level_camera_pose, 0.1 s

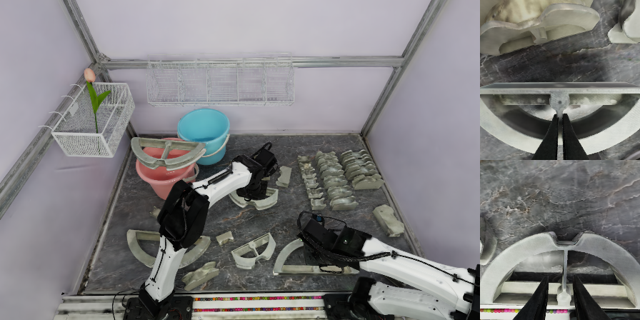R 242 804 268, -2 95 30, 100 2 2, 33. L 49 796 486, 6 97 25, 98 -1 -21, 7. Camera 864, 0 77 64, 100 0 0
R560701317498595530600502502033 L512699372506597525598499479007

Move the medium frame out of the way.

R568694314505598521598491517046 L516689370511596524592500460000
